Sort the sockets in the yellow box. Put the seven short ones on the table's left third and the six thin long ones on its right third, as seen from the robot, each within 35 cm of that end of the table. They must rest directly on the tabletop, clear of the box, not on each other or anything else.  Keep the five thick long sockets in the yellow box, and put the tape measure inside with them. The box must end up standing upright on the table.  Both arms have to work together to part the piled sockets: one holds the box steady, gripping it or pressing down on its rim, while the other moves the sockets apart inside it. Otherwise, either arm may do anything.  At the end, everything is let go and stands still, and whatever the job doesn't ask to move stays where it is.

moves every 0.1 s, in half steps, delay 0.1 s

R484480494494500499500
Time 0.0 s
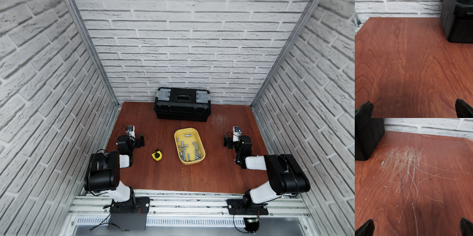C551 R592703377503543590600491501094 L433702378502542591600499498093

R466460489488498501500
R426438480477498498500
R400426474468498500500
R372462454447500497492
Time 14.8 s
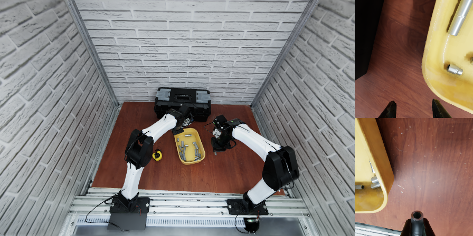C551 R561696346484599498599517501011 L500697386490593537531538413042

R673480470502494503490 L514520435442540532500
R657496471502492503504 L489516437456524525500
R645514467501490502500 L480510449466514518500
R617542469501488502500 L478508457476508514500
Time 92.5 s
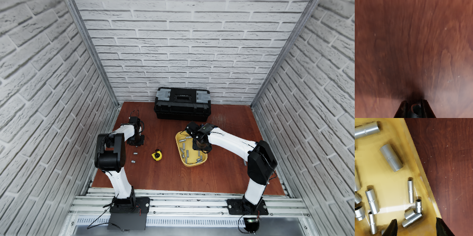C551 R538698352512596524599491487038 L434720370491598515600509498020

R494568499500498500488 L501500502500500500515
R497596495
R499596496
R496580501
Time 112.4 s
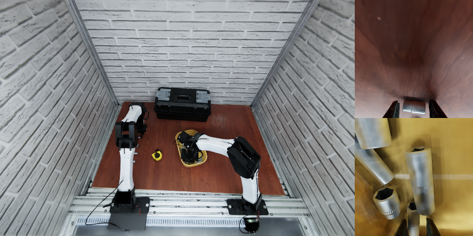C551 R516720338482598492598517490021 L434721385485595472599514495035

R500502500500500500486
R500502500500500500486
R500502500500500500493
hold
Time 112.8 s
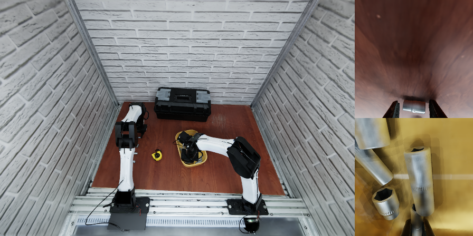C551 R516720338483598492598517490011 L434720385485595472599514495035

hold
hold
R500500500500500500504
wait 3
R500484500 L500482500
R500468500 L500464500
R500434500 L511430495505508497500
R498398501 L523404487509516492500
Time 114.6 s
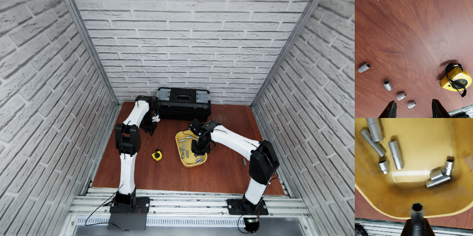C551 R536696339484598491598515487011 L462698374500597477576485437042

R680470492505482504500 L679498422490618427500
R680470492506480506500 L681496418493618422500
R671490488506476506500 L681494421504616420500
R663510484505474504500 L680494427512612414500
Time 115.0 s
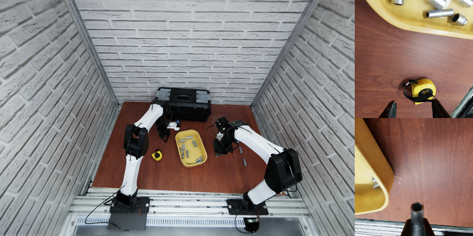C551 R567695340483598491598516485011 L488698362514594468521465409042

R639540483504474502500 L674494436519606414500
R620558489505474504500 L671492442525602413500
R581570498509474503490 L659492450529592418500
R556576508511478502490 L649492452528584420500
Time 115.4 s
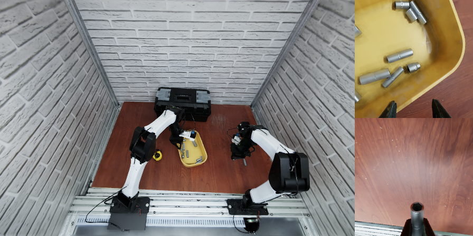C551 R586704337482597487598517488011 L509698353526590465468473409042

R526564514512482499504 L630492460527572429500
R513546520513486498500 L615490466524562435500
R510528522513490498500 L587492475519546449500
R508520519512494499490 L569494480512534458500
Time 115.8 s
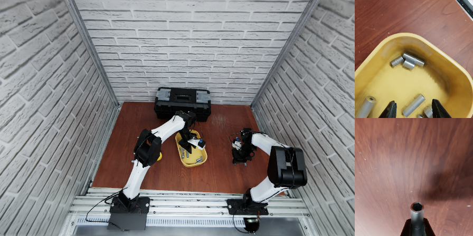C551 R590716336482597487598518495011 L527698347538586464434498425042

R506516513509496499490 L544496487506522469500
R506512508507498500504 L531496489502514477500
R507506507 L522496490498510482500
R507502507 L518496488495508486500
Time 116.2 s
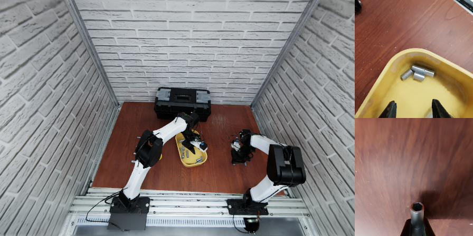C551 R591720337482598489598518497011 L531698346542584465428508431042

R506498506503498501490 L517496486495506486500
R505494504 L517498486494506487500
R504492502502498499504 L515498487495504489500
R504492502 L510496490496502491500
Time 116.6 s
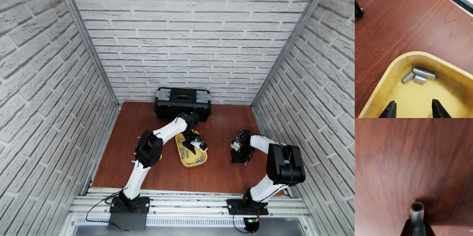C551 R591721338482598490598518497011 L532698346544582464427510433042

R504492502 L506500494
R504492502503498501490
R504492502 L501494502
R503492501502498499504 L499494503
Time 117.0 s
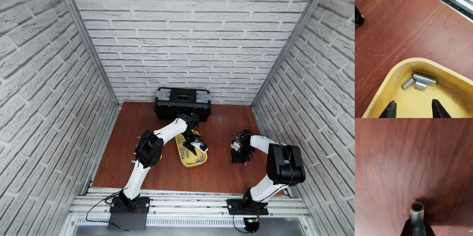C551 R591721338482598490598518497011 L534699344547580462426511433042

R501492502 L499494503
R500492500 L499496503
R498492501503500501490
R499492503
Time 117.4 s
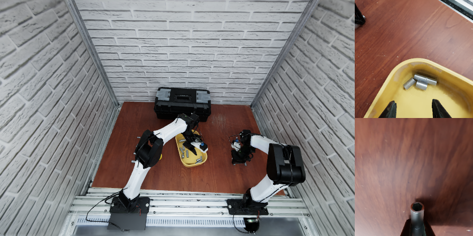C551 R591721337482598490598518498011 L534698344547580462426512433042

R499494503503500501504
hold
hold
R498500501500500500490
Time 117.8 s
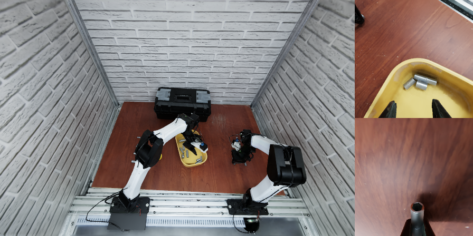C551 R591720338482598491598517498011 L534698344547580462426512433042

R498500501500500500514 L501516494501500502490
R498500501500500500514 L503532486501500502490
R498500501500500500512 L503564483501500502494
L505590482
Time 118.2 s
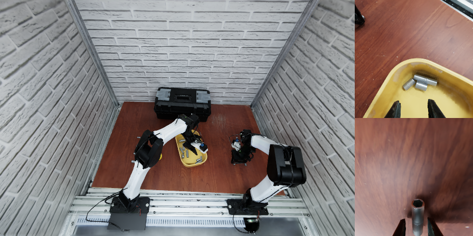C551 R591720338482598491598517498024 L534700343547580462426512433033

L506590494
L507582503
L508566509
L503562505
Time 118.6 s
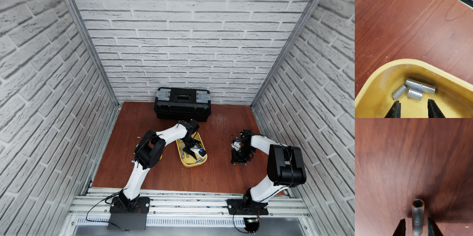C551 R591720338482598491598517498024 L534709341548580463426514434032

L500562500497498507500
L495564496494498509500
L493566493492498510500
L492564491492500510500
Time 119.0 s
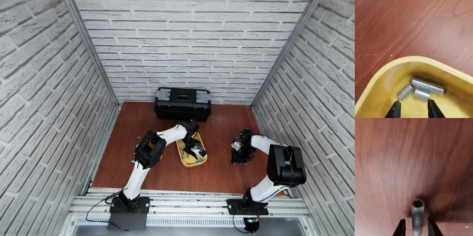C551 R592720338482598491598517498024 L535711343550579465427517434032

L490562490492500510500
L492558491492500510500
L490554490492500510500
L490552490492500510500
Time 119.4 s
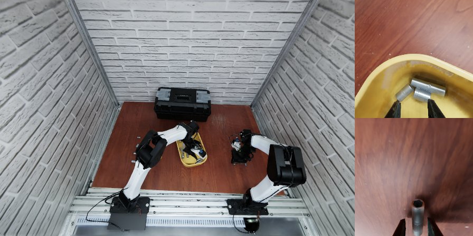C551 R592720338482598491598517498024 L535712343550579465427517434032

L490550490492500510500
L490550490492500510500
L490550490492500510500
L490544490494500509500
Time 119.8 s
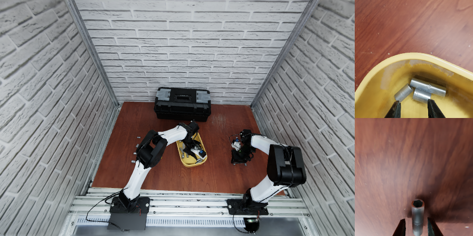C551 R592720338482598491598517498024 L535714343549579464426516434032

L493528493497500507500
L497508499
hold
hold
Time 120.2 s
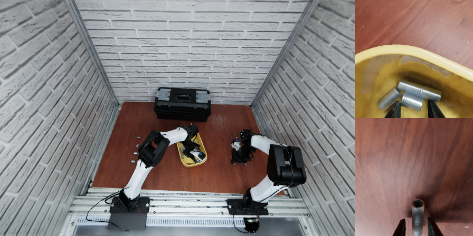C551 R592720338482598491598517498024 L534719341546580462426511434032

L501498504503498501481
L501498504503498501481
L501498502500500500490
L501498502502500499492
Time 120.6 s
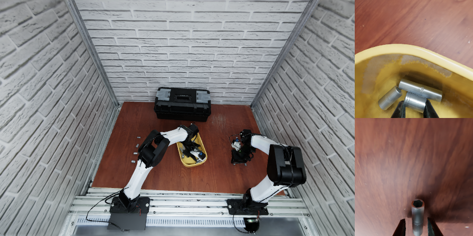C551 R592720338482598491598517498024 L534719341546580462426511433022

L499498503502500499492
L499498503502500499492
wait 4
R500482500 L498480501
R500464500 L497462499
R500428500 L500424500
R501400497 L500384500
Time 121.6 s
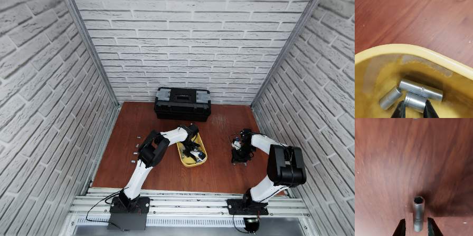C551 R592717338482598491598517498024 L534719341546581462426511433022

R492388491500492500500 L498350504501498497490
R482394483496482501500 L489336502501494497490
R462430473493462500518 L455366509498482504490
R444460470493444500518 L422404514495472511490
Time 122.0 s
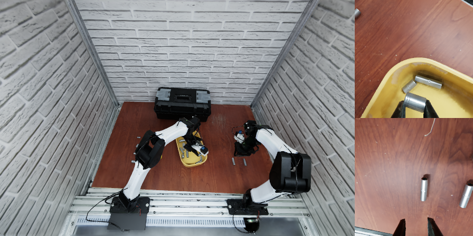C551 R590701342483598495598517502028 L535702344547581466427514433022

R428484472494424499510 L384444535494456516490
R421492479499410498500 L359470552496444519490
R411496490503396501500 L340482563500432517490
R406504493501388502500 L335482573503426512490
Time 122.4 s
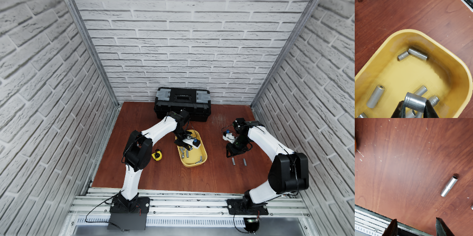C551 R577697339486598488591518539042 L518694350547585475442508419022

R402508494498380504500 L330478584509420506490
R399508493497376507500 L329476594511416502490
R401506492496376508500 L329478594511416495490
R402504491492376510500 L332480594510418490490
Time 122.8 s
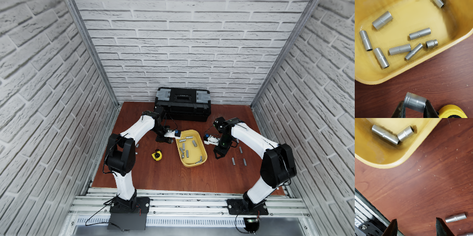C551 R559697339492598482552520583042 L488694362547588497480507402022

R411504490491382511500 L345494588512424485490
R418506490488388511500 L354504584513430484490
R432508485487400509500 L380530572514442481490
R442508486487412509500 L401548567514450478490
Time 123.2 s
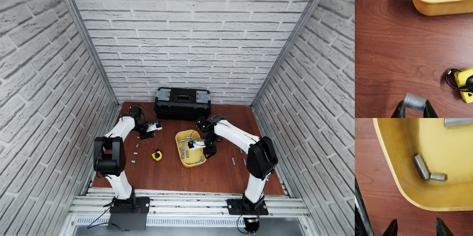C551 R542697340498598478497522598042 L460697374545587519523509403022

R462510483487432506500 L436568555513466479490
R477508484488448503500 L460584549511476481490
R493508483488466501500 L486572536510488483490
R500508486492480498500 L499552530510494486490
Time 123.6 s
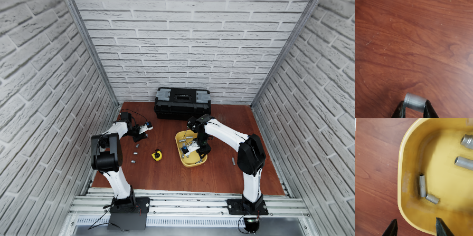C551 R535697340501597476465523591042 L448710379544585529542510410022

R504508485491488497500 L505526528512498489490
R504508485492492496500 L505518525512500489490
R504508485492494496500 L506516515508500490490
R504510488492494496500 L505518511505500489490
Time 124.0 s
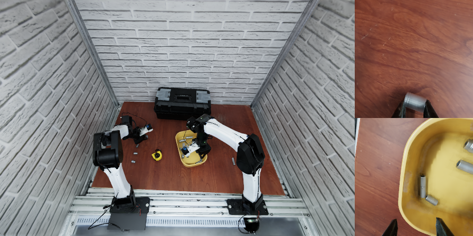C551 R535697340502597475461524589042 L448717381544583533543512411022

R502510489493496497500 L506514508503500491490
R503506493 L506510508502500489490
R501502494 L506504508502500489490
R501500494 L506502506502500489490
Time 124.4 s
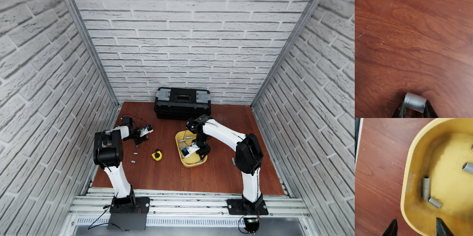C551 R535698339504596473460527588042 L448719382544583534543513411022

L506500506500500490490
L505500504500500490490
L505498504500500490490
L503498505502500492490
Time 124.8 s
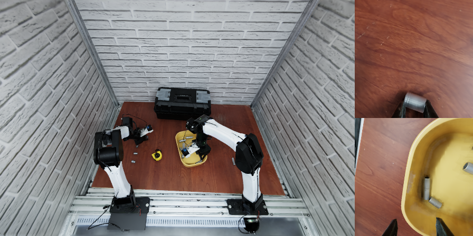C551 R535698339504596472459527587042 L448720382545582534543513411022

L502496503501500494490
L502496503
L502498503
hold
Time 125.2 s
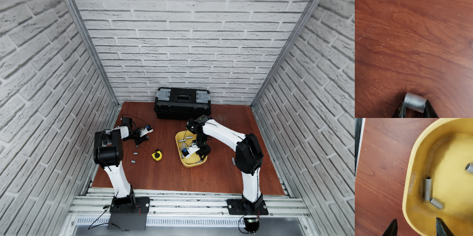C551 R535698338504596472459528587042 L448719382548581534544511411022

hold
L498498504
L498496504
L498496504
L499496503
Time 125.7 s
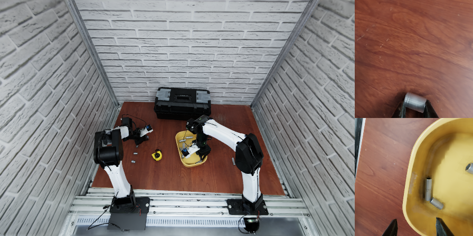C551 R535698338504596471460528587042 L448720382548581534544511411022

hold
hold
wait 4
R502516506500498500479 L500500500500500500515
R502532511500494500479 L500500500500500500515
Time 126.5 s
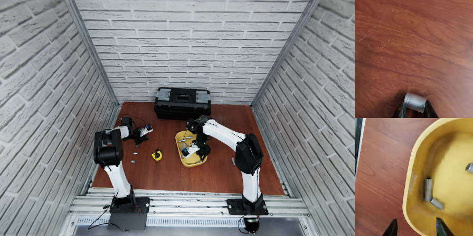C551 R535698338504596471460528587037 L448719382548581534544512411023

R502562513503494501489 L500500500500500500511
R501588516503492501500
R500594517503494501500
R496588522
